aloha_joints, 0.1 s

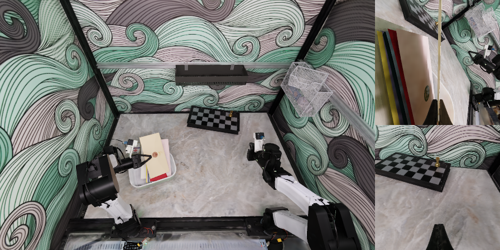R joints 4 64 24 17 0 -3, 351 -276 157, 92 8 -38, 10 -99 4, 0. L joints 25 96 42 -27 77 27, 303 260 119, 43 -87 -22, -46 -42 78, 2. Camera -151 66 890, 66 -1 -75, -1 -100 0
[0.435, 1.668, 0.740, -0.479, 1.349, 0.474, 0.02, 0.075, 1.115, 0.413, 0.297, -0.006, -0.046, 0.00]

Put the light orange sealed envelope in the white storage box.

[0.437, 1.669, 0.733, -0.484, 1.364, 0.470, 0.00, 0.074, 1.100, 0.416, 0.309, -0.006, -0.047, 0.00]
